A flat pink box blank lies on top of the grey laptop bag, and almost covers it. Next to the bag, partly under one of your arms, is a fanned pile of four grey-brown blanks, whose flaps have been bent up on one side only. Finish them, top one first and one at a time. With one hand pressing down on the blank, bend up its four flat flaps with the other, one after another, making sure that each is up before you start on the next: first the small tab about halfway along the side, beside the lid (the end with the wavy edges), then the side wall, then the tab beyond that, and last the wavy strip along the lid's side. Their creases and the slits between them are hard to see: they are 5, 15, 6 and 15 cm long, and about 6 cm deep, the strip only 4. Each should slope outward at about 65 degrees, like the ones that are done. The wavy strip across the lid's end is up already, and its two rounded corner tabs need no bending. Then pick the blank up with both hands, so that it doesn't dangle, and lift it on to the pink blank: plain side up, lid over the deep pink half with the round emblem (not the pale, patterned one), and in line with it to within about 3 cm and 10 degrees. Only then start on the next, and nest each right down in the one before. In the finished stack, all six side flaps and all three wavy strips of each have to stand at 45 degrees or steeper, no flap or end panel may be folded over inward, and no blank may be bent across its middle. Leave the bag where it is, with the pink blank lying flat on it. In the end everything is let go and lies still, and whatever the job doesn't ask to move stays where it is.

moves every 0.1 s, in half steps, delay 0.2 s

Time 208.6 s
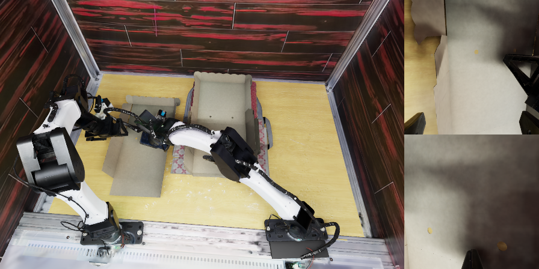C557 R445721386460584537589546492000 L420698377533593518594467496090

R504516495
R504516495
R504516495
R504516495
R504516495
R505516496
R504516495
R504516495 L483518481501500512500
R504516495 L466534463502500526500
R504516495 L465536461502500526500
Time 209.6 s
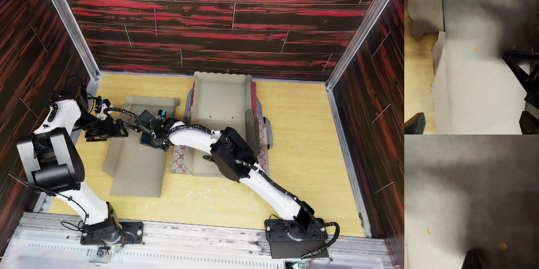C557 R445721386460584537589546492000 L420699377533593518594467496090

R504516495 L458532452502500526500
R504516495 L453532448505500526500
R504516495 L457530447503500523500
R504516495 L463528438502500519500
R505516496 L466524436504502515500
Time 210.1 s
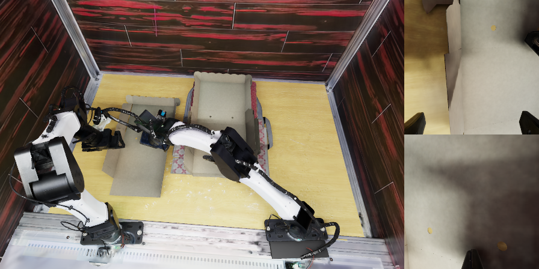C557 R445721386460584537589546492000 L415705365523596517597477496090

R505516496 L469526430503502510500
R504516495 L472526423502502509500
R504516495 L473526422500504507500
R504516495 L477528424499504506500
R504516495 L480526425499504506500
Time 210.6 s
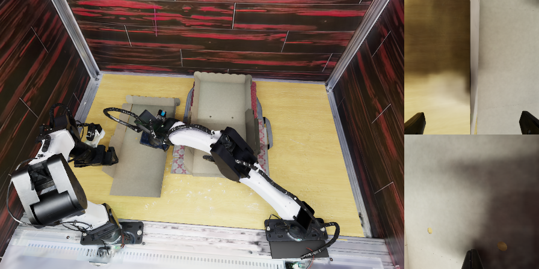C557 R445721386460584537589546492000 L409709351519596520598481498090

R504516495 L487526427498506504500
R505516496 L489524430498506504500
R504516495 L494522439497506502500
R504516495 L502528460496506501500
R504516495 L509534476497506500500
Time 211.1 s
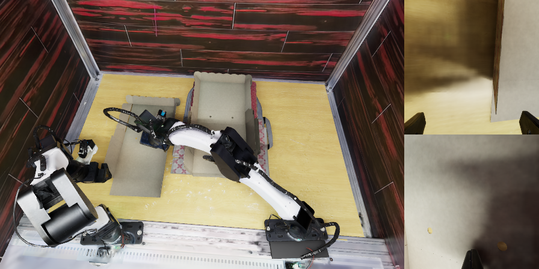C557 R445721386460584537589546492000 L405712340517596521599483498090

R504516495 L513536485497506500500
R504516495 L510534490
R504516495 L506526495
R505516496 L505526496
R504516495 L506528495
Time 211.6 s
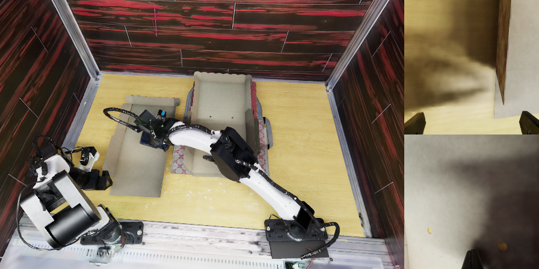C557 R445721386460584537588546492000 L406716337517596520598483496090

R504516495 L510532493
R504516495 L510528493
R504516495 L506522495
R505516496 L506516495
R504516495 L505514494
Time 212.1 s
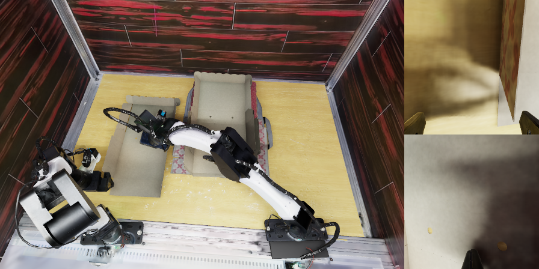C557 R445721386460584537588546492000 L407719337517596521599484495090

R504516495 L507514492
R505516496 L508514491
R505516496 L507512492
R504516495 L504508495
R504516495 L500504497
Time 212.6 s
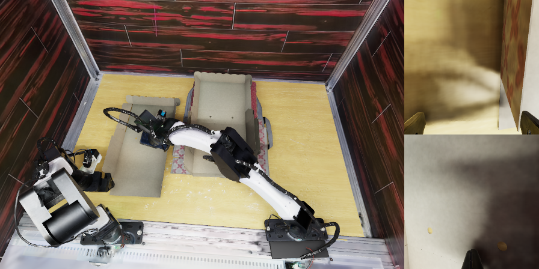C557 R445721386460584537588546492000 L408720337518596520598483494090

R504516495
R504516495
R505516496
R505516496
R504516495
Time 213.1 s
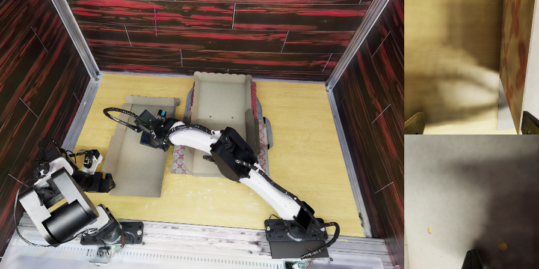C557 R445721386460584537588546492000 L408720337518596520598483495090

R504516495 L513502497
R505516496 L525502496
R505516496 L529498495
R504516495 L528492494
R504516495 L524472495
R505516496 L521450494
R505516496 L532438493498498494500
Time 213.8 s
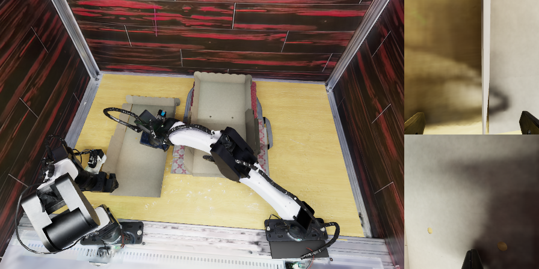C557 R445721386460584537588546492000 L410720337515597520599486494090

R504516495 L541432491497498492500
R504516495 L550438490496498491500
R504516495 L556444487496498491500
R504516495 L553458487494498489500
R504516495 L547468486494496489500
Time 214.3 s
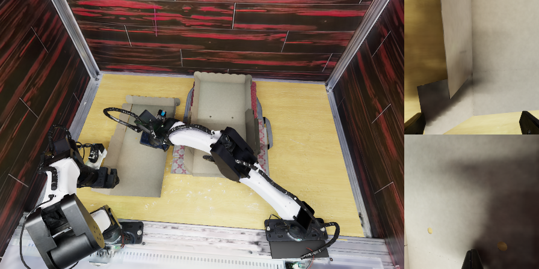C557 R445721386460584537588546492000 L415709338513597521599488494090

R504516495 L520468493498492494500
R504516495 L500462500502494496500
R504518495 L486448505503494498500
R504516495 L479438506
R504516495 L487452503
